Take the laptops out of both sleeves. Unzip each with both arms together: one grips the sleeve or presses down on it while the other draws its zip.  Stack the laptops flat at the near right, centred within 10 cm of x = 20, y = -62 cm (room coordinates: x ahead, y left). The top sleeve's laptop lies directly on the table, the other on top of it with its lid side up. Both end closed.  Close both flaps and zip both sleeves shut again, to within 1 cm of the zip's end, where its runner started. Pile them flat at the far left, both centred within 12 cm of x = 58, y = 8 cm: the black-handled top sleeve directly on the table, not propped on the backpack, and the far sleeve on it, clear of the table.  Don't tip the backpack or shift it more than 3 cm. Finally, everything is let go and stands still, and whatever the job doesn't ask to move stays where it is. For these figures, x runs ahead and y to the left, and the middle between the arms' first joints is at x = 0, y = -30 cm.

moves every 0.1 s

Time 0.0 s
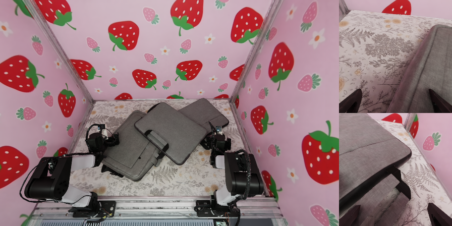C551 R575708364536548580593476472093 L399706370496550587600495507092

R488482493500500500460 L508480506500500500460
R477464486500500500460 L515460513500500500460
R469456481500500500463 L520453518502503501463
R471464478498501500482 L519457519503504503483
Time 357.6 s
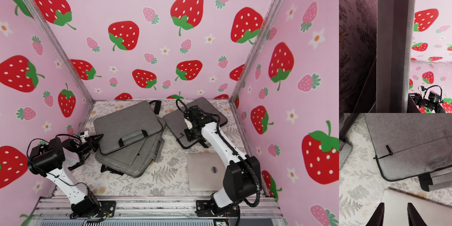C551 R526685352491596528595500532035 L389705366564512576508401508024

L497476501506502496490
L498479500504502497490
L499483499503503497490
L500485499502503497490
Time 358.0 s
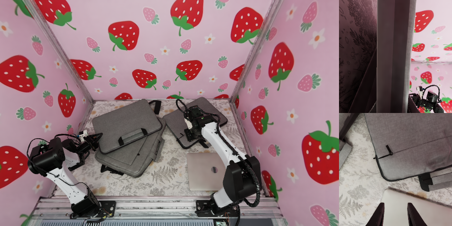C551 R526685352491596528595500532035 L389703367564509576507400506024

L500485499502503497490
L500486499502503497490
L499487499502502498490
L499490500
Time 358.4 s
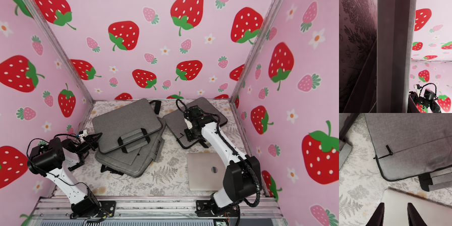C551 R526685352491596528595500532035 L389701366566507575505400505024

L499492501
L499494502
L498495502
L498495502
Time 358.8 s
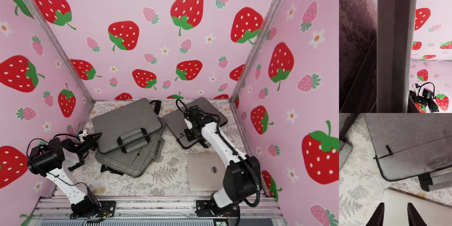C551 R526685352491596528595500532035 L389700366566506575504400505023

L498496502
L499497501
hold
hold
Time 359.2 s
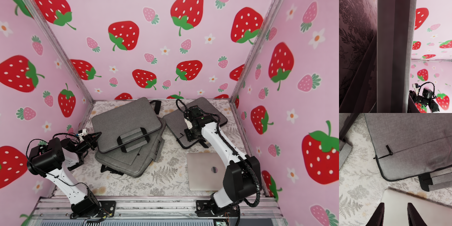C551 R526685352491596528595500532035 L389699367566506575505400504023

hold
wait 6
L495499500500493500490
L490495499499487500490
L486493498499482501490
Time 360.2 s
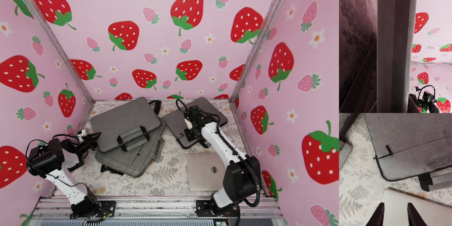C551 R526685352491596528595500532035 L388699366561507579504400506023

L483491498500480501490
L480492500500479501490
L480495501500478501490
L479495501500477500490
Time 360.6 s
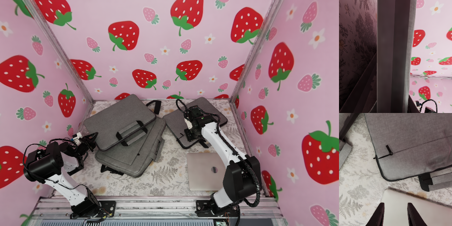C551 R526685352491596528595500532035 L383698365545510589504401509023

L478494501501477501490
L479492502502477501490
L480491503503477502490
L480490503503477502490
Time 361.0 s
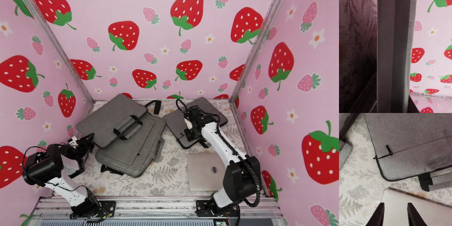C551 R526685352491596528595500532035 L376699365523514596502401514023

L482489504504478502490
L483488505505478502490
L483487505506477502490
L483486506506477503490
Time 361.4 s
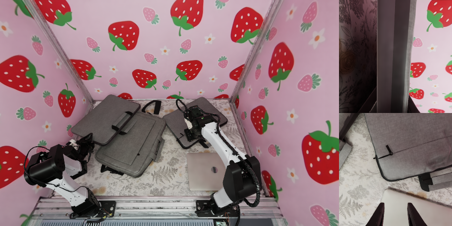C551 R526685352491596528595500532035 L373700366503517598499402517023

L482483506507476503490
L482481509509476503490
L483481509510477503490
L485481508510481503490
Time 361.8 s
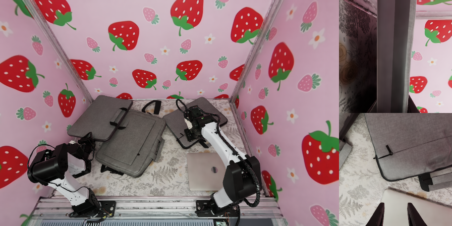C551 R526685352491596528595500532035 L370700368484518597498402518023

L487483508510484503490
L488484510509487502490
L490484512510488502490
L492482514510489502490
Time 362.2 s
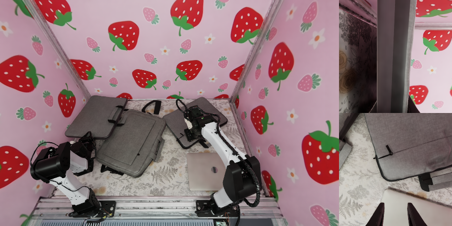C551 R526685352491596528595500532035 L368701369473518595498402518023

L493484513510489502490
L494484510510492502490
L495484507510494502490
L496484505510496502490
